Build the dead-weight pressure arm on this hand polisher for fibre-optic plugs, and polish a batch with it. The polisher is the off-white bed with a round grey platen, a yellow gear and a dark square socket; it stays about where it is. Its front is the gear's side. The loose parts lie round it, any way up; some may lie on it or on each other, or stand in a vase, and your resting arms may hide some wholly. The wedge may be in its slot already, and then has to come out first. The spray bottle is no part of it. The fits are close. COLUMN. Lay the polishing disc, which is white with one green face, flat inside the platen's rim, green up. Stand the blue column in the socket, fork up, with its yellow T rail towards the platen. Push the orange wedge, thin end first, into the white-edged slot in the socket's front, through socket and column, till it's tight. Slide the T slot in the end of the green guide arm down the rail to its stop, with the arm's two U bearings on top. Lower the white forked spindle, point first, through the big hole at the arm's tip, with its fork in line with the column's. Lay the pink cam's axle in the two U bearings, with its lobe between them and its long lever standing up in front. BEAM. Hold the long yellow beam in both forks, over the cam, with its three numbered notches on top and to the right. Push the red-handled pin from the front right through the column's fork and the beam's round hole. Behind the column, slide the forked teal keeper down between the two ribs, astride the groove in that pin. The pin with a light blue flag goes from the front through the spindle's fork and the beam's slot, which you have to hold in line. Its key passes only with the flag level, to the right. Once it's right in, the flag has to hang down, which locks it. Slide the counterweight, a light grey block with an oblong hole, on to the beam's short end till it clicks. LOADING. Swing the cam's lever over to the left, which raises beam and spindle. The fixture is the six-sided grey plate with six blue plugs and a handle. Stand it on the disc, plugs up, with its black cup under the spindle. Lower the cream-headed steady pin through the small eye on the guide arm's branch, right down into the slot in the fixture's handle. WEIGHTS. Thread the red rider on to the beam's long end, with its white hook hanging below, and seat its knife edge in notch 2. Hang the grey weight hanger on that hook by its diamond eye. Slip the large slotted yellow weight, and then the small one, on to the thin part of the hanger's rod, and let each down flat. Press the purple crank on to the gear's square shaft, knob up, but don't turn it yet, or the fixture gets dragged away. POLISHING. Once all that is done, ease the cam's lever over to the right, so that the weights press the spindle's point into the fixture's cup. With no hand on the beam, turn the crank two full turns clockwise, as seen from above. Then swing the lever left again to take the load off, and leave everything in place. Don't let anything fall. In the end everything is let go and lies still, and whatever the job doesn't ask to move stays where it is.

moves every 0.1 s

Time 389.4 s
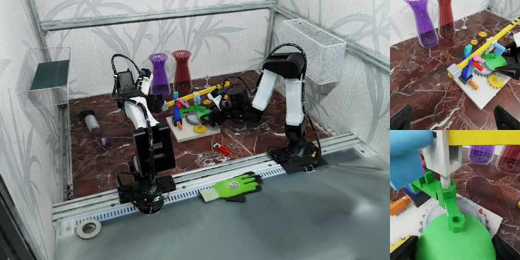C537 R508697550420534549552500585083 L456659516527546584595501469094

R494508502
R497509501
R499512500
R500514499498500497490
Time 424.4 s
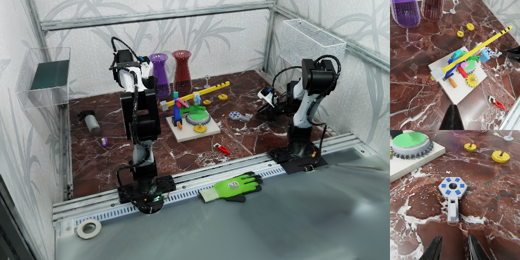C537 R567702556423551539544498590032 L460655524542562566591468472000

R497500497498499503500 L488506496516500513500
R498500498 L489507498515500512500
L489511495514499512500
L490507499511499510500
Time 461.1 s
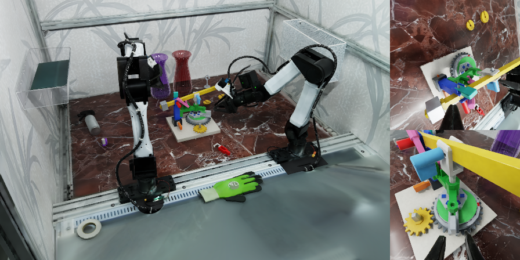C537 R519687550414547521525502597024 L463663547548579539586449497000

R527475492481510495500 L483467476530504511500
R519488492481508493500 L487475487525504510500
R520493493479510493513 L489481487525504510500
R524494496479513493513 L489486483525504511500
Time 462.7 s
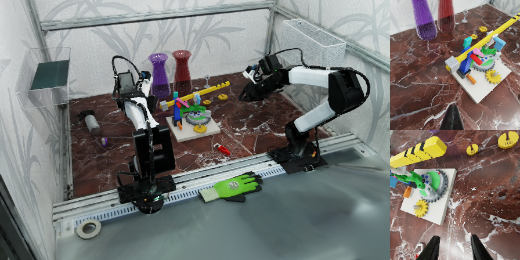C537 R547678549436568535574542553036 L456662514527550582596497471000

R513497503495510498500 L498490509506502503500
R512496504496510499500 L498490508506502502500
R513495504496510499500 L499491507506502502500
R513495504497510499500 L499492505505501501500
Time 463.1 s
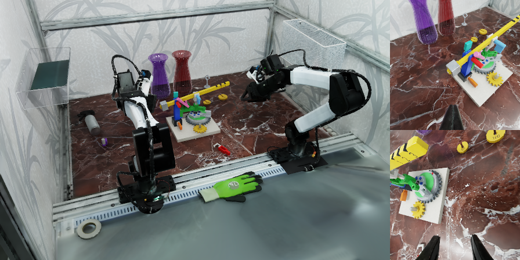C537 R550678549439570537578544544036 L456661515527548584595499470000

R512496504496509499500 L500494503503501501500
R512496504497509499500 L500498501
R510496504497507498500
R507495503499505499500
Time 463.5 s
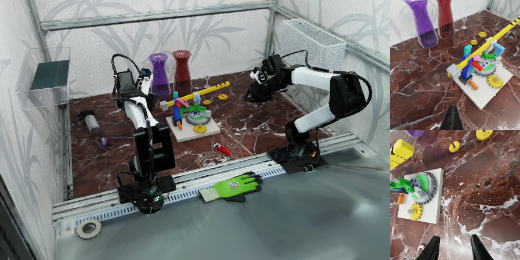C537 R553679549442572539581545537036 L456659516527546584595501469000

R505495503499504499500
R503494504
R503495504
R503495504
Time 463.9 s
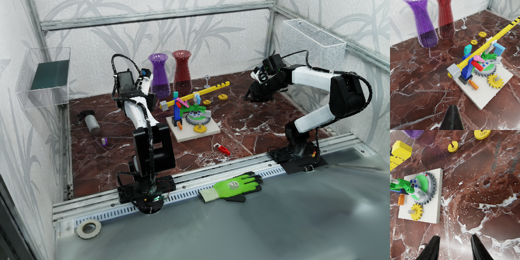C537 R553678549443572539582546536036 L456659516527546584595501469000

R502496504
R501498502
hold
hold
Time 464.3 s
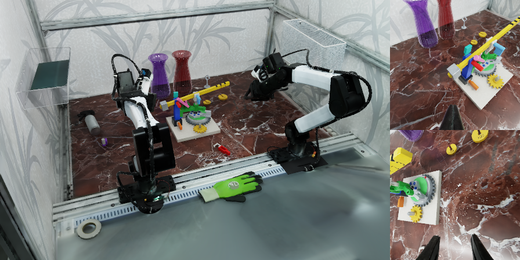C537 R554677550444572540582545535036 L456659516527546584595501469000

hold
hold
R509501500498506500500
R519503500494514500500
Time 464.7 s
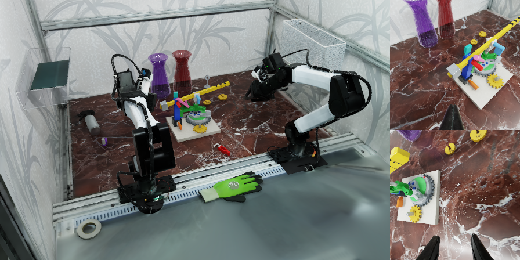C537 R555678550445573541583545532036 L456660516527546584595501469000

R528504499492520500500
R531505498491523500500
R532507496490525500500
R532509494489525500500
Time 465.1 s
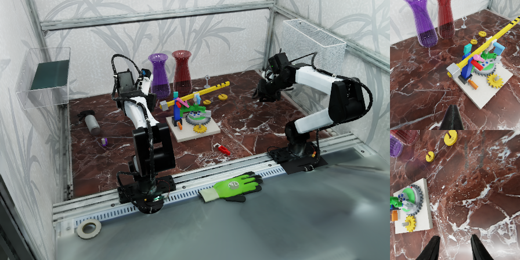C537 R564678551455576547588547509036 L456660516528546584595500469000

R533511493489526501500
R533511492490526501500
R533512491490526500500
R533515489489526500500
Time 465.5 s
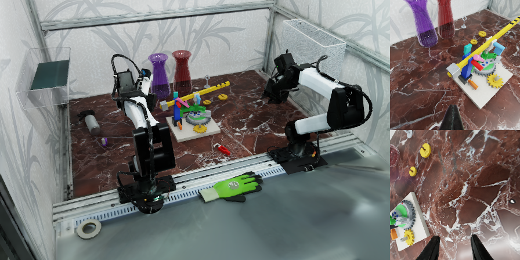C537 R573678549466579551586548482036 L456660516528546584595500469000

R533517488489527500500
R534517487489527500500
R533518486489526499500
R534520485489527498500
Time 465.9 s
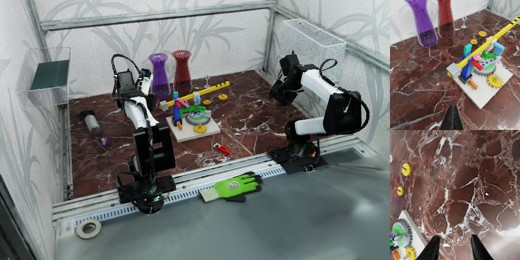C537 R583680547479582553577547457036 L456660516528546584595500469000

R533520483489526498500
R533520482489527498500
R534521481488527497500
R533522480488526497500
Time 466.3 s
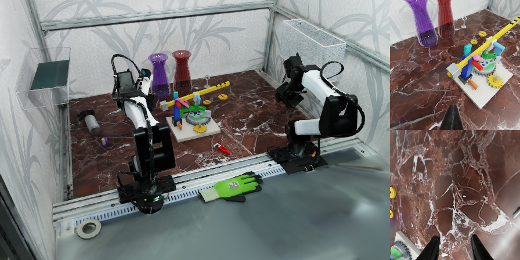C537 R592682544493586550562543434036 L456660516528546584595500469000

R533522479487526496500
R533522479486525495500
R533524480483523493500
R533525481480521492500
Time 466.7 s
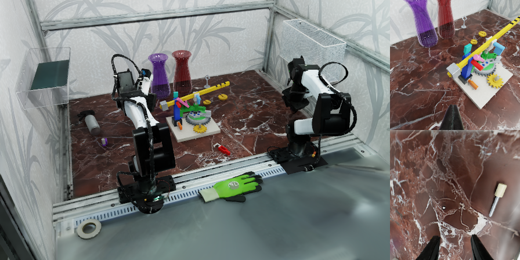C537 R601686541508592539544532416036 L456660516528546584595500469000

R532527483478518492500
R530524484479515492500
R522517487484510494500
R517515489489506495500
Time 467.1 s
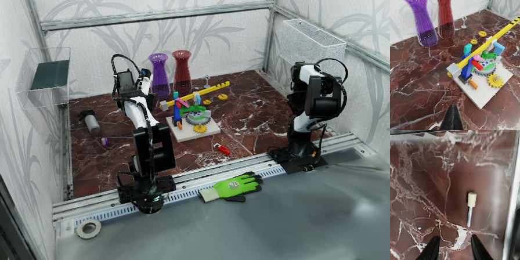C537 R609693538517597518532512406036 L456660516528546584595500469000

R513514491492504496500
R512515492493503496500
R510516492493501496500
R509517491493500497500
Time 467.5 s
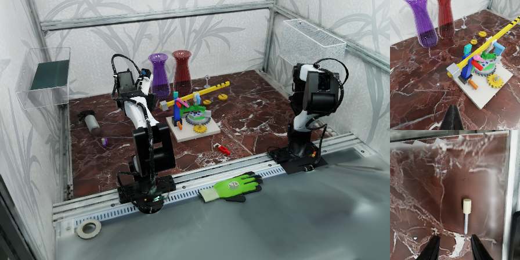C537 R611695538519597513527508404036 L456660516528546584595500469000

R508517490493500497500
R508516491493500497500
R508516490493500497500
R507514490494500498500
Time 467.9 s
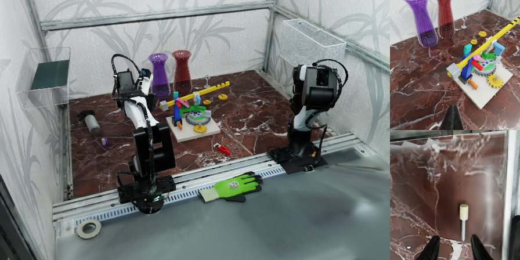C537 R613698537520598509526504404036 L456660516528546584595500469000

R505512490495499498500
R503509490495499498500
R502509490495498498500
R502508490495498498500
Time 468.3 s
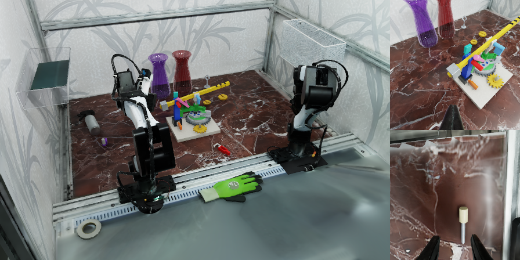C537 R614699537521597508525503403036 L456660516527546584595500469000

R502508490495498498500
R502507491496499499500
R501504494497499499500
R501502496
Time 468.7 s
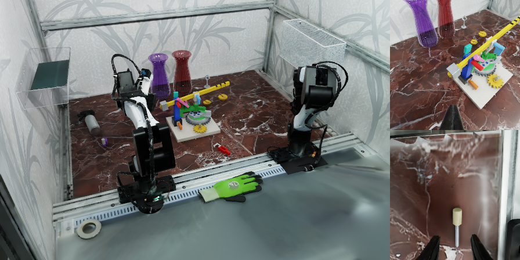C537 R614701535522597506527500404036 L456660516527546584595500469000

R501500498
hold
hold
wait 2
R501507500
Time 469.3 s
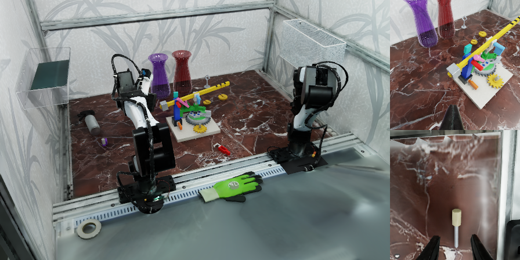C537 R614701535522597505527499404036 L456660516527546584595500469000

R502513501
R504517502
R504516506
R504511509504500500500
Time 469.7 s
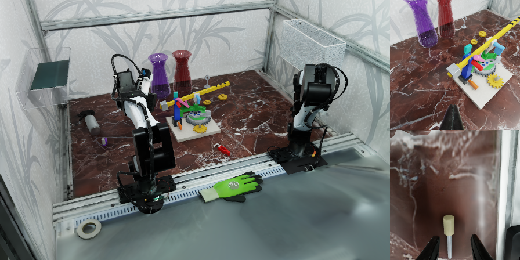C537 R615706533522598501526496404036 L456660516527546584595500469000

R503509510505499500500
R503507509504499501500
R502507508504499501500
R501507508503499501500
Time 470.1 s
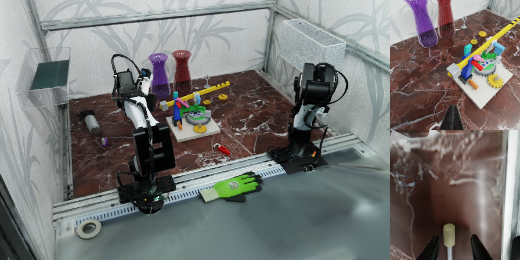C537 R617709534522597503526497404036 L456660516527546584595500469000

R500508508503499501500
R500508508503500501500
R500505507503500501500
R499502507504500501500
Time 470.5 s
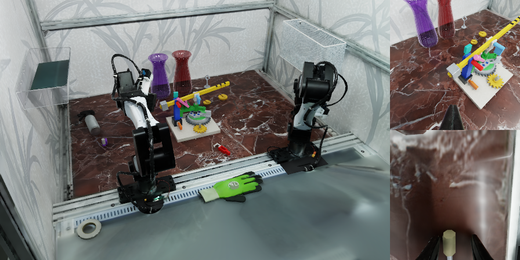C537 R617711534522597503526497404036 L456660516527546584595500469000

R499500507503500501500
R499500506503500502500
R499499506503500502463
R498499506503500502463
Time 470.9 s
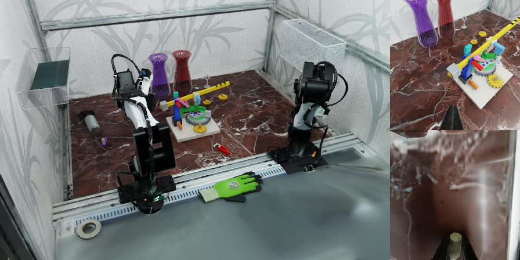C537 R617711534522597503526497403013 L456660516527546584595500469000

R497499505502499502485
R498500504502499501489
R498499503501499501489
R499499502501500500489
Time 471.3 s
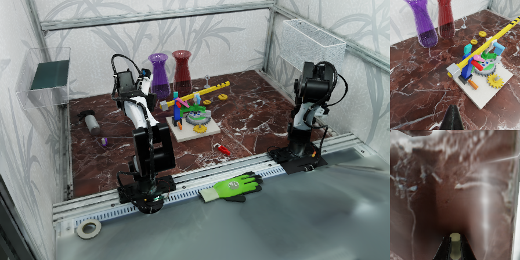C537 R617712535521598505526499403012 L456660516527546584595500469000

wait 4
R500496500
R500493499500501500490
R487483501498497503490
R473473504496494505490
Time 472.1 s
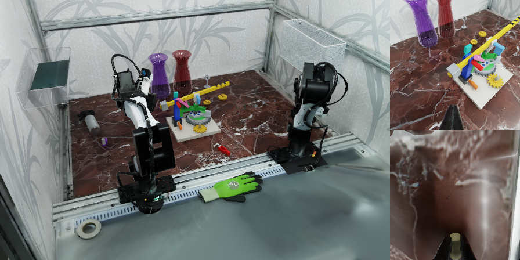C537 R616710535520598505527499404012 L456660516527546584595500469000

R460476506494490507490
R455486502492490507490
R459497494490492506490
R462499498492490503490
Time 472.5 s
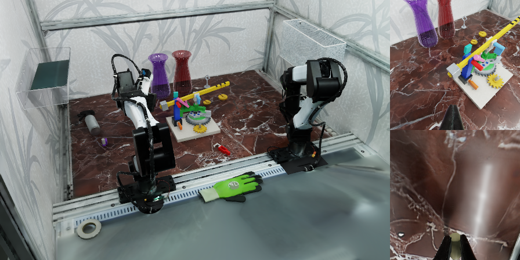C537 R602705539514599504544497410012 L456660516527546584595500469000

R463496508496487501490
R463493518500484499490
R465493522502483498490
R468495523505484498490
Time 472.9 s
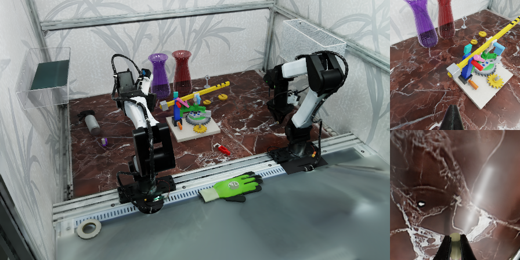C537 R589703544513599505562496421012 L456660516527546584595500469000

R473497522506485497490
R478498520506488497490
R485503517505491497490
R490507514505494497490
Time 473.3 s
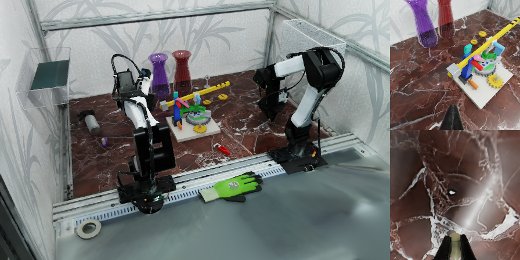C537 R582704548512599510571499429012 L456660516527546584595500469000

R493509511504495497490
R495509508503495497490
R498510505502496497490
R500511503501496496490
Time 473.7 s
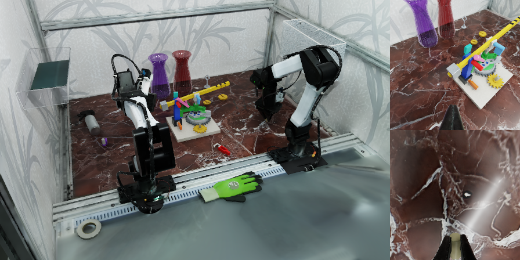C537 R579706551511598514573501432012 L456660516527546584595500469000

R500512501501496496490
R499512501501496496490
R500510501501497496490
R502507501500498496490
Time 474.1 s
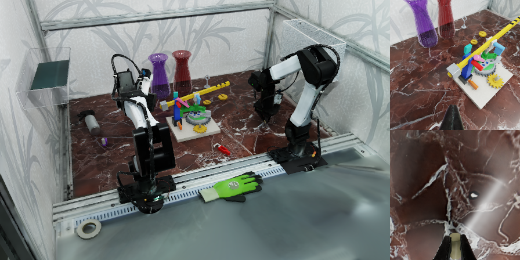C537 R578708551511598515575501434012 L456660516527546584595500469000

R504505500500499497490
R505504499500499497490
R505504499500499497490
R505504498499499496490
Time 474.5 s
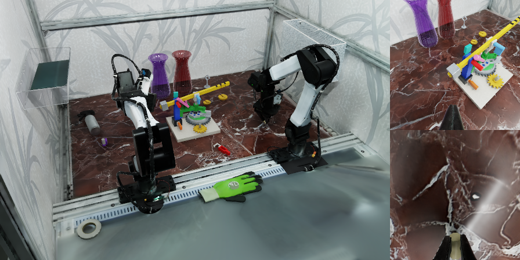C537 R578709551512598516575501434012 L456660516527546584595500469000

R504503499499499497490
R503502499
R502501499
hold
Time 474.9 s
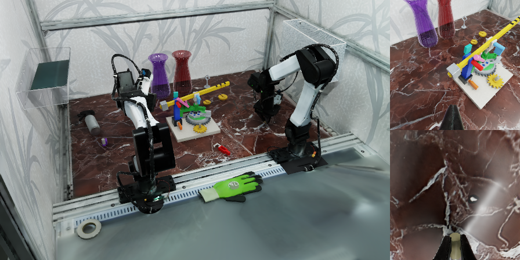C537 R578709551514598515576499435012 L456660516527546584595500469000

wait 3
R500502500
R500505500
R500507500
R500507501501500500490
